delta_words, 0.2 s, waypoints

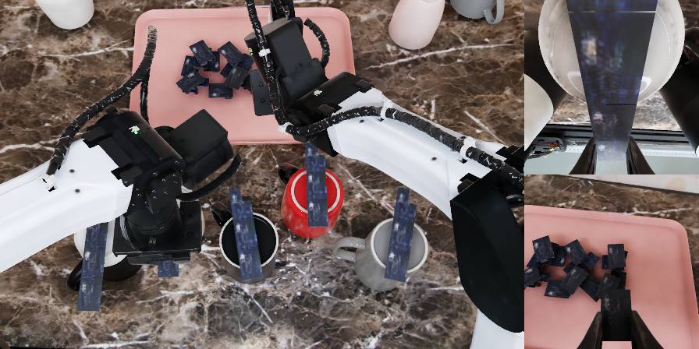R 41 686 439, -9 72 69, 99 -1 15, 26. L -111 687 163, 1 99 -17, 100 0 6, 25. Camera 787, 2 93 38, 100 -2 0

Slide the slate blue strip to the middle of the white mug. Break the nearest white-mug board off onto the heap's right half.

R left 16 down 26 away 27 tipaway 3 ccw 3 tipleft 2 close 26 L right 0 tipaway 0 close 25
